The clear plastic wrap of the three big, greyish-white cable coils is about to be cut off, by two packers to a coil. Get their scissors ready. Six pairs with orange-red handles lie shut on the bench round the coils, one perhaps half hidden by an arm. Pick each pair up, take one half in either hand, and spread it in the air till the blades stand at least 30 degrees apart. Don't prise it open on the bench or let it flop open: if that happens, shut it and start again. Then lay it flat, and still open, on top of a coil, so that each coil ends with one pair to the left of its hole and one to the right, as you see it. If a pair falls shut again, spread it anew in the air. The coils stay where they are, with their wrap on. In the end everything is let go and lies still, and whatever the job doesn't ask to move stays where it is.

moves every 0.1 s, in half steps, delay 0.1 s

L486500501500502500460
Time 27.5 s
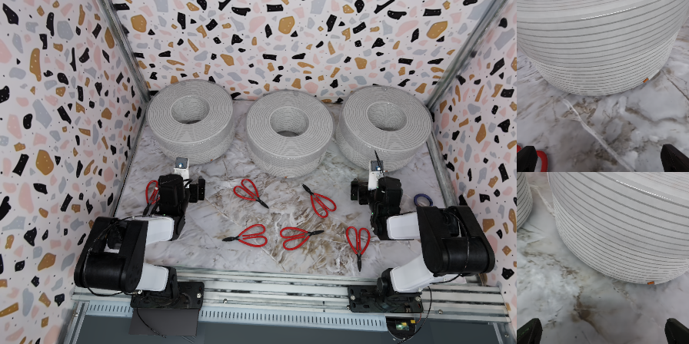C558 R595717376513547587598480496093 L441716379498546589599513496093

L472500502498502500460
L434498505492510497460
L404496508484518495468
L383490514479528492478
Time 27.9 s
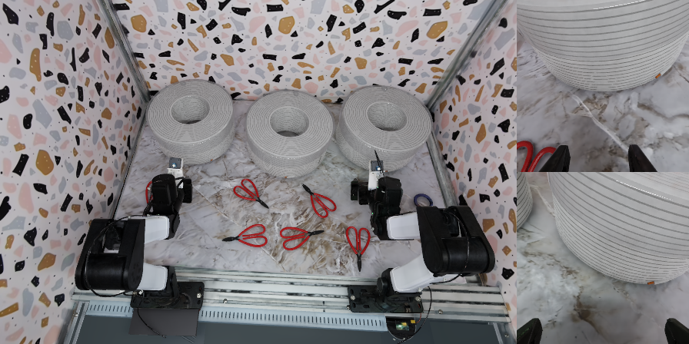C558 R595717376513547587598480496093 L433717379497549587599512496037

L387486517479542490494
L410510509475548488500
L434538497471550486500
L475558488477544486500
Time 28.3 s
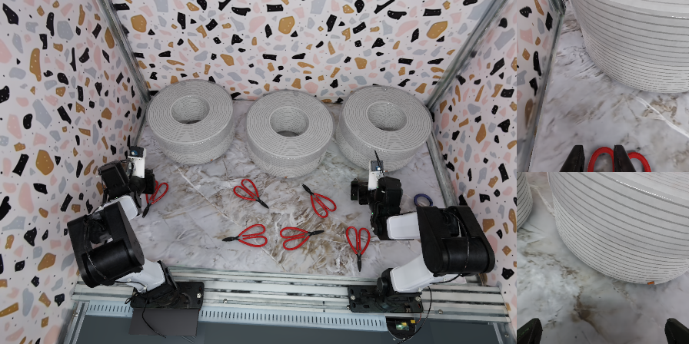C558 R595717376513547587598480496093 L408714383504556582599509489023

L497560486485536487500
L515550487491526491500
L514534495498518494500
L506510504504510498500
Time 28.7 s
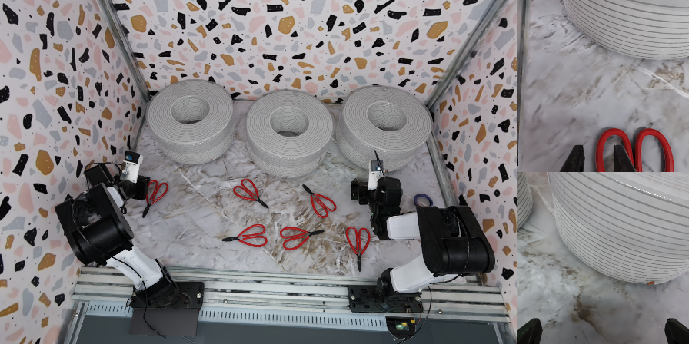C558 R595717376513547587598480496093 L405724381519564574597501474023

L500500506506506500500
L498496506506504500500
L498496504
hold
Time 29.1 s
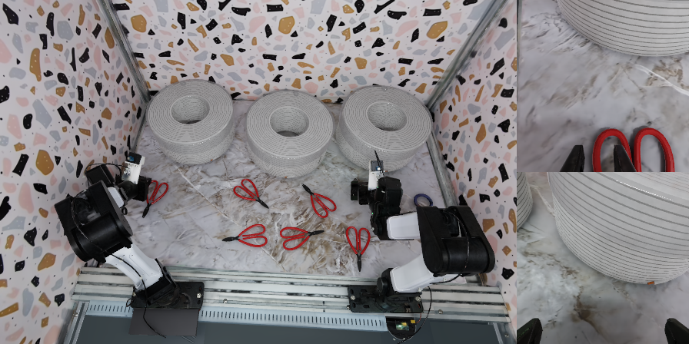C558 R595717376513547587598480496093 L406725381521564574596501472023

hold
hold
hold
hold
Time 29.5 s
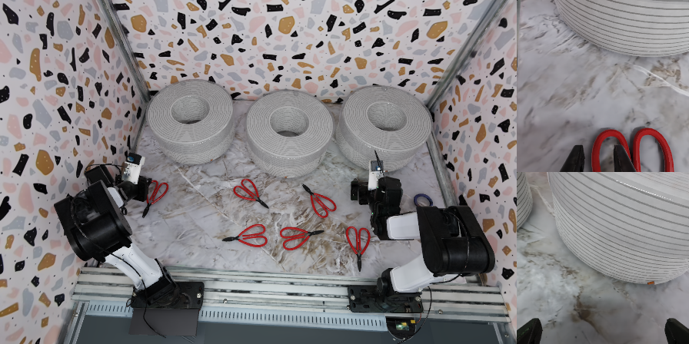C558 R595717376513547587598480496093 L406725381522563575596501471023

hold
hold
L496512502
L494524502
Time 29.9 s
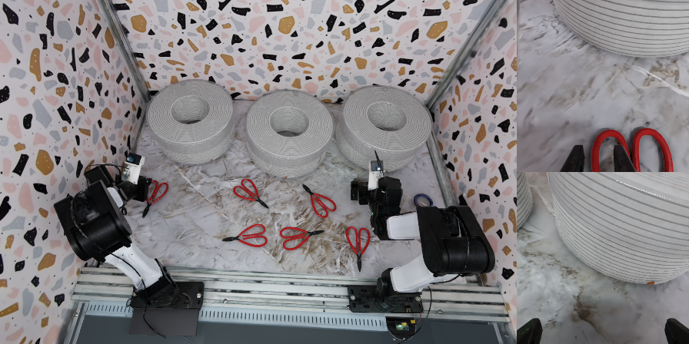C558 R595717376513547587598480496093 L406725381523562575596501471023

L494538500
L496542500500502500500
L498536498
L502530496
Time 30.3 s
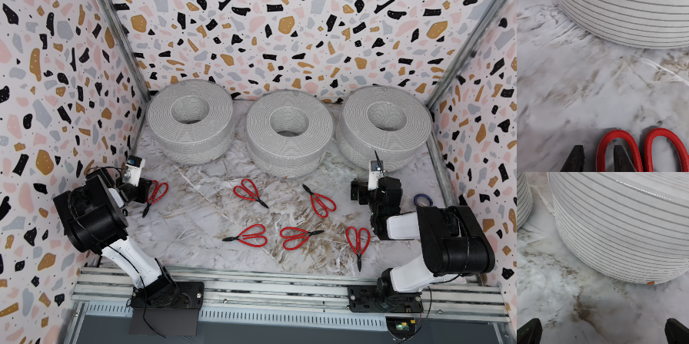C558 R595717376513547587598480496093 L405730382523563574596500471023

L504516496
L506510496
L507508491
L509510489
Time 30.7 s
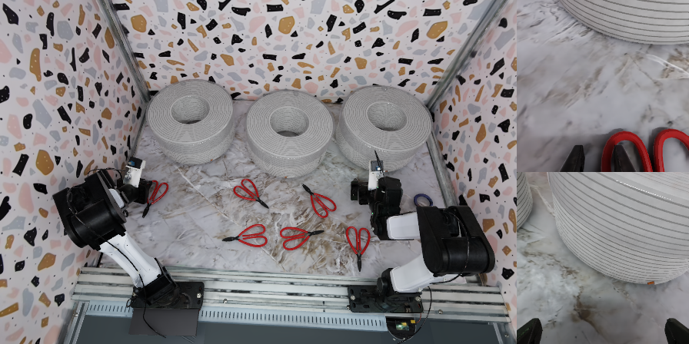C558 R595717376513547587598480496093 L404732383523562575595502470023

L509512489
L509512487
L507510489
L505506494
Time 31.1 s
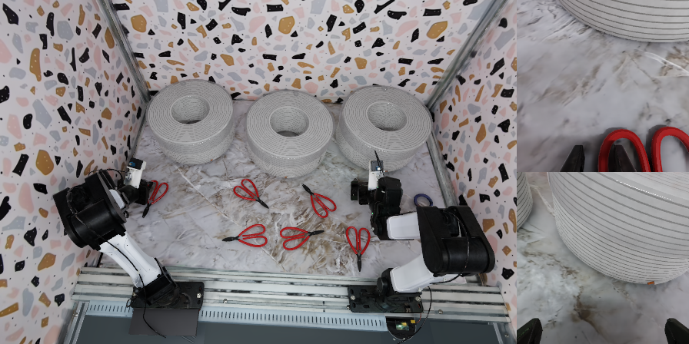C558 R595717376513547587598480496093 L405733382523562575595501470023

L502504498
hold
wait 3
R488494501500500500460 L502500500500500500477
R478488502500500500460 L504502500500500500477
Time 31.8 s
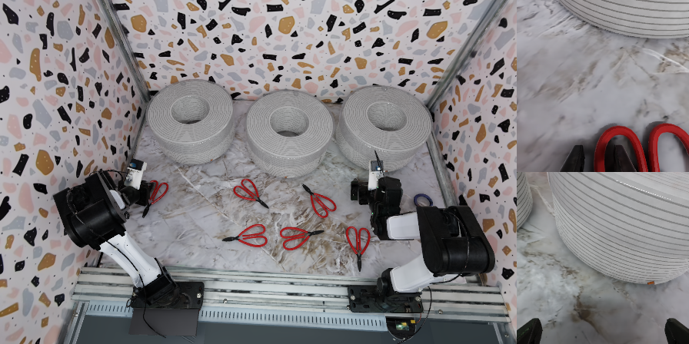C558 R595717376513547587598480496083 L405733382524562575595500470016

R450470506496500504468 L502502498500498502491
R427450512493502511489 L500502498500498502491
R405426520488502519494 L500496498498498502491
R399426518478506526500 L500490500
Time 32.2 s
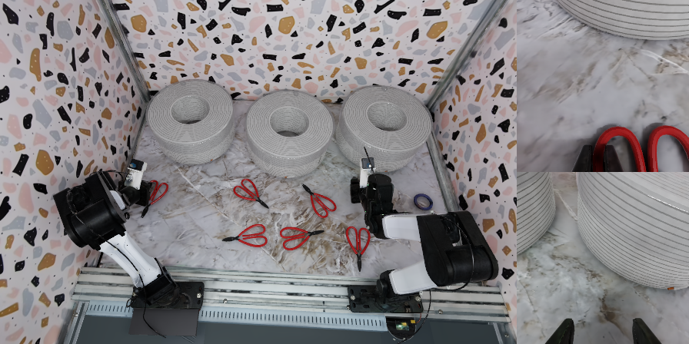C558 R584713378507549587599483501043 L405733382524562575595501469010

R398442506466506529500 L500464498
R397458496458506527500 L500440498
R399464490454506528500 L510416503498498500491
R397466492454506528500 L515402513
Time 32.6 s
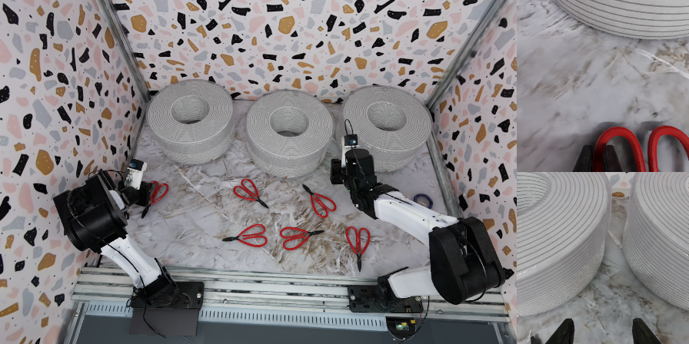C558 R564698384496556583600499506043 L406731380524563574595499470010

R395470494454504528500 L550394518502496496491
R389470493454502528500 L584394519497494490491
R385466493454500528500 L620400520495492484491
R381462494456500530500 L632408523495488482491
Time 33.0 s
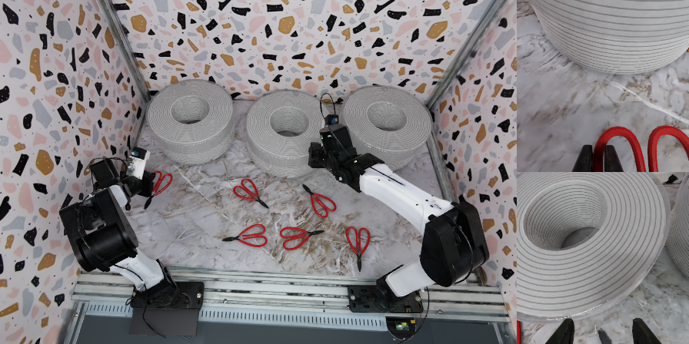C558 R544688387485568572599515506043 L416716382527562574595498468010

R381460494456498530500 L636418525494484480491
R381464494456498530500 L635424527494480480491
R379466494456496528500 L631422532497476482491
R379472492456496528500 L629414538499474482491
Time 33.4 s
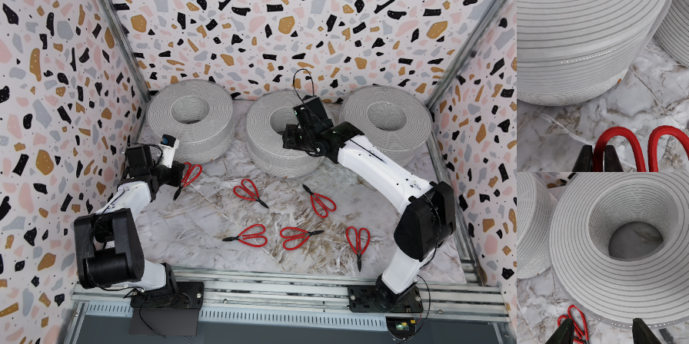C558 R523678391471574561595532505043 L442708384534563570593488466010

R389484489462496523500 L624410540501472482491
R400496484465498517500 L622408540503472482491
R428520480473500508500 L601418536503474486491
R448538480478500504500 L583434531501476488491
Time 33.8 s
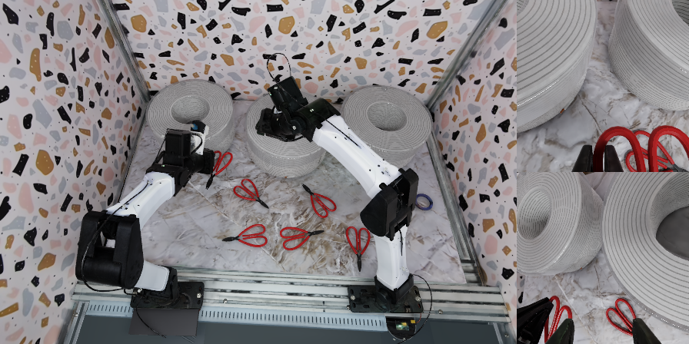C558 R504672394459577550589546503043 L467697388537561570593480468010

R472546480484500499500 L550454524499478492491
R483538487490502499500 L528462522502478496491
R489526493494502498500 L507468517504482498491
R492522495 L499470516506486500491
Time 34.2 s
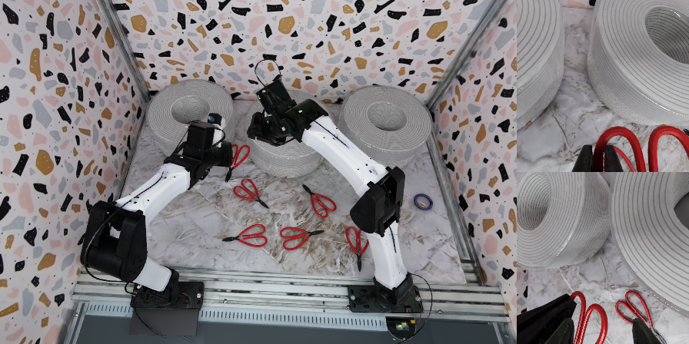C558 R499677391459579545588547499043 L478693390536562570593476473010

R492514499 L497468514508490499491
R494512500 L499466514508492499491
R494514500 L501466514510492499491
R494514500 L503464514510494499491
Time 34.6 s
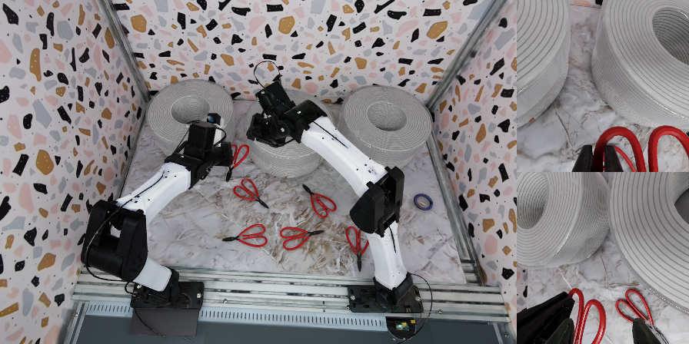C558 R499677391459580544588547499043 L477694390534563570594476476010

R494512500 L503470512510494497491
R496508500 L501478510506496498491
R498504500 L498486506
L500486504
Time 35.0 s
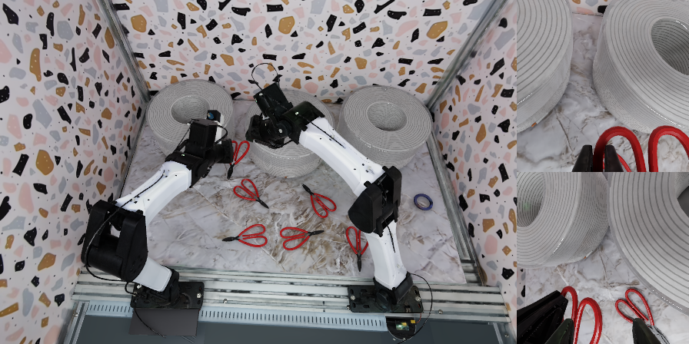C558 R498679391459580543589546498043 L478691392532561572595476478010

L500492502
L500496500
L500496500
L500496500
L500496500
L502496500
L502496498
L502496500
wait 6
R492506495
R483514491500504500500
R475524490
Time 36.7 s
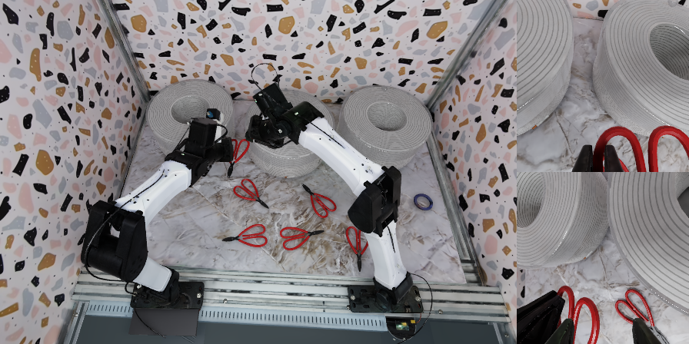C558 R498679391459580544589546498043 L478690392532560573595476478010

R473530488498506500500
R480530496
R488530503
R496526506
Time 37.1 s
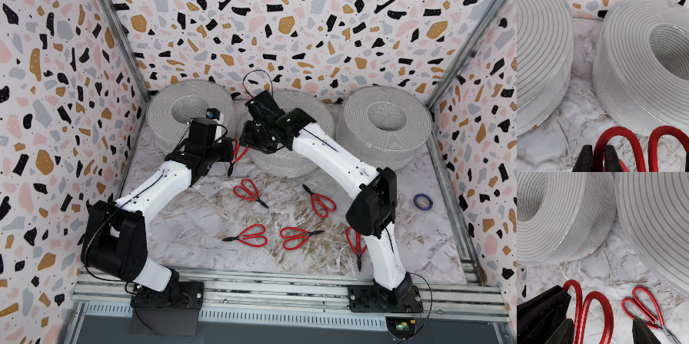C558 R493682388459580544588547497043 L478690392532560573595476478010

R500520506
R502516504
R502514504
R502516502
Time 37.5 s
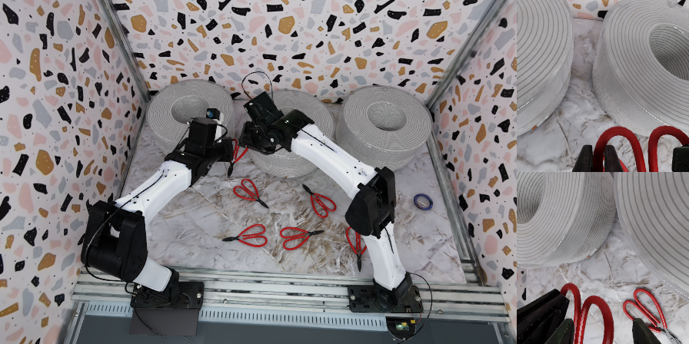C558 R493683389459580545588547496043 L478690392532560573595476478010

R502516502
R502514502
R502510502
R502506502
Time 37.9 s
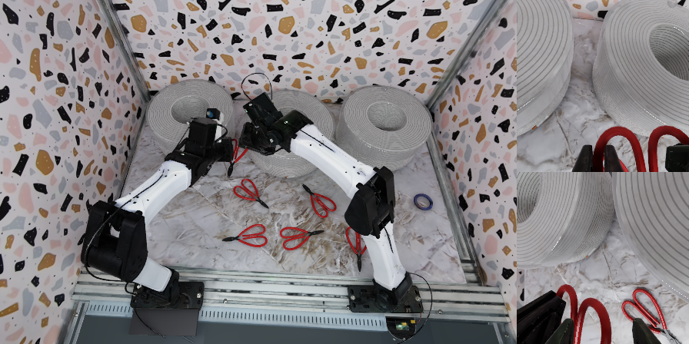C558 R493684389460580544588546496043 L478690392532560573595476478010

hold
hold
hold
R502500500500500500460
R502498500500500500460
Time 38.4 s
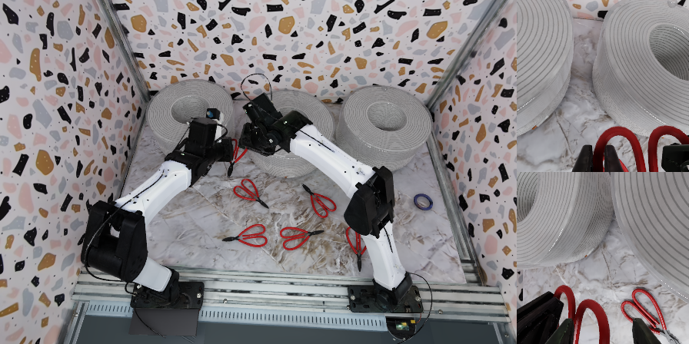C558 R493685389460580544589546496032 L478690392532560573595476478010

R502498500500500500479
R502498500500500500491
R502498500500500500492
R502498500500500500492
R506498496502506504492 L494500498500494506491
R509498493505512508492 L488500497499488510491
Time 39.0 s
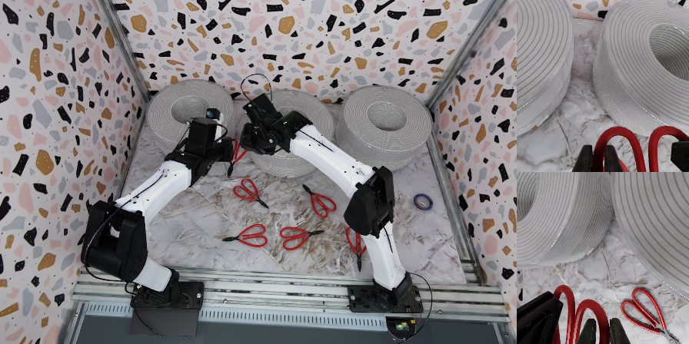C558 R493685389460580544588546496010 L477690393531560573595476479010

R523498486509526517492 L477498494499474518491
R535494483514540523492 L469490492500462526491
R539490483518550529492 L459480491504452530491
R533486485521554532492 L447470494507444534491
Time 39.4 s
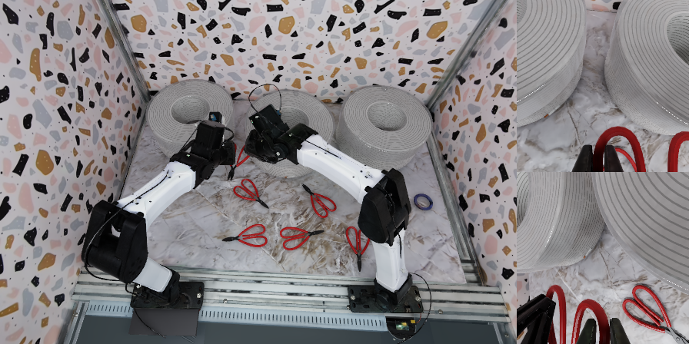C558 R496688385459576550583554486010 L476692390519565574598486488010

R523490490516546527492 L448472496508448527491
R516492495514538521492 L452478496508454521491
R510494501509524511492 L466486501507466511491
R510498503504516506492 L480496502502478506491
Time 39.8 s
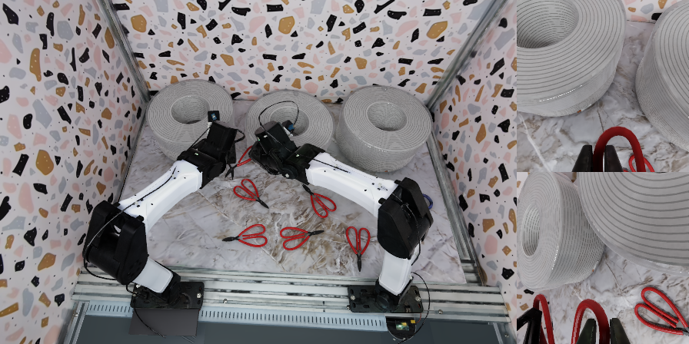C558 R499687383461566564571566474010 L470688389494563577600500508010

R512496505504510500492 L492500503502488502491
R514498503502508498492 L498502504500494500491
R514500501502506498492 L502506502
R514500501502506498492 L504506502
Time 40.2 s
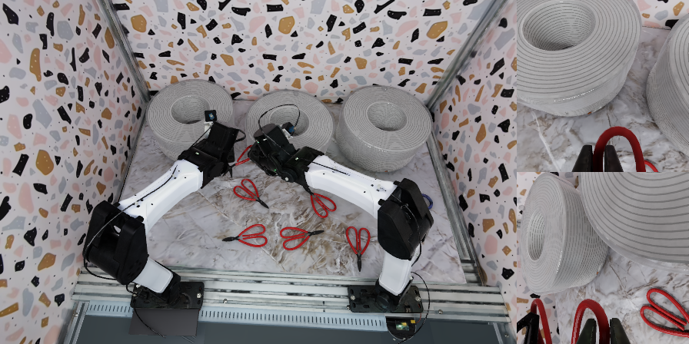C558 R498687383461564566568568473010 L468687389488562578599502514010

R514500501500506496492 L504506502
R510498499 L502504502
R506496500
R504498498
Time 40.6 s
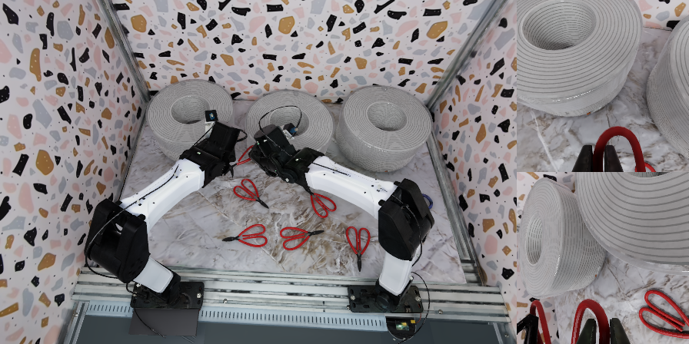C558 R499687383463564567568568472010 L468687389487562578599502515010

R504496500
R504498500
hold
hold
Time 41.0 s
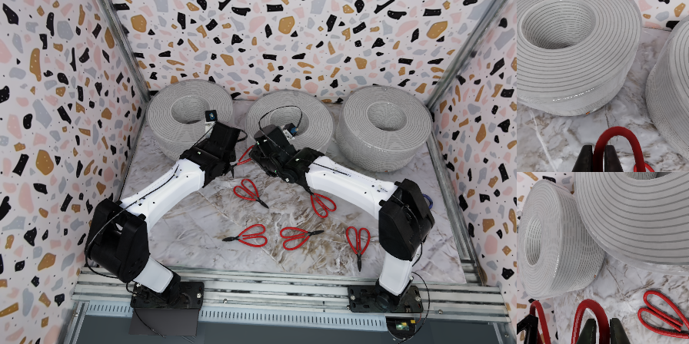C558 R500687383464565567568568471010 L468687389487562578599501516010

hold
hold
hold
R498498500502498500534
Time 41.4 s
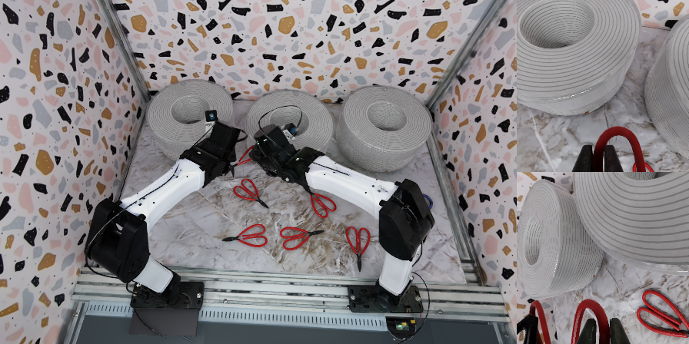C558 R500687383464565567568567471010 L469687389488562578599501515010

R498498500502498500534
R496496500502498502524
R490492503502498506500 L496506498
R488492503503498508500 L496506496
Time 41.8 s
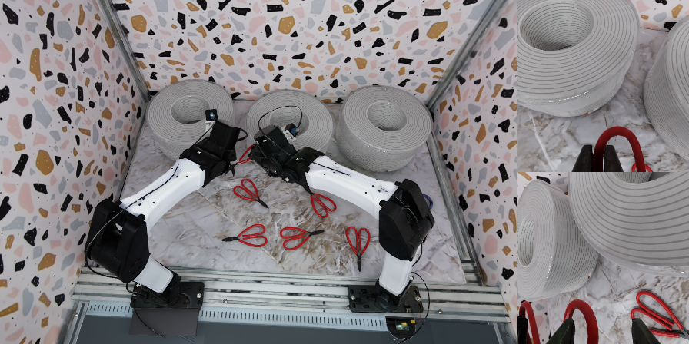C558 R501688382467567567570565471042 L469687389488562578599500515010

R490492503503498508500 L496506496
R492488501503498508500 L496506496
R496488498500498506500 L496506498
R511476489502494502500 L496506496
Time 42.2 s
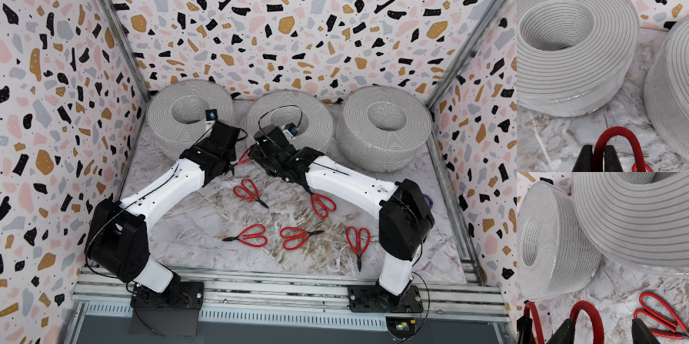C558 R501687383466565568569566471042 L469687389488562578599501515009

R527462482502492500500 L496506496
R544472470511476487500 L486506503
R557488463520462476500 L475506510
R541534465527446462500 L448506524498498502491
